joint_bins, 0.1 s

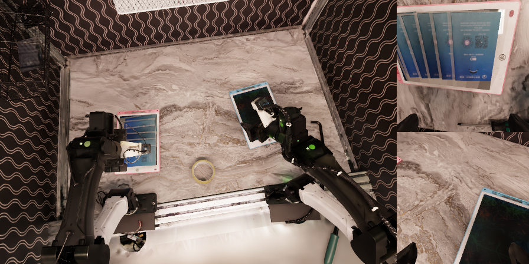R joints 23 51 30 -15 -9 -7, 263 -167 149, 67 45 -59, 56 -83 0, 91. L joints -2 57 50 -71 -1 89, 177 302 136, 20 2 -98, -98 2 -20, 91. Camera -25 36 918, 31 -1 -95, -7 -100 -2

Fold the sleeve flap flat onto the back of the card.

128 128 128 128 128 128 254 128 128 127 129 128 128 254
